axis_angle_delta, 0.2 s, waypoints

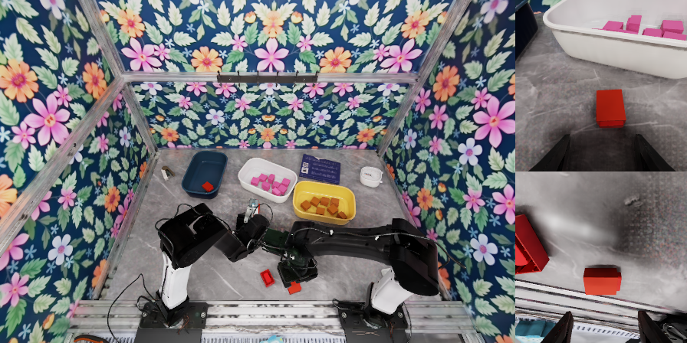R 86 -74 62, -17 -6 -98, 30 -95 0, 60. L 345 70 24, 87 -7 -49, -12 -99 -8, 64. Camera -152 50 875, 65 0 -76, 0 -100 0

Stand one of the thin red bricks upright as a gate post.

right position: 0.0 0.0 0.0
left position: 1.2 -1.1 2.5; rotation: -0.74 -0.66 0.15 6.6; gripper: 6.4
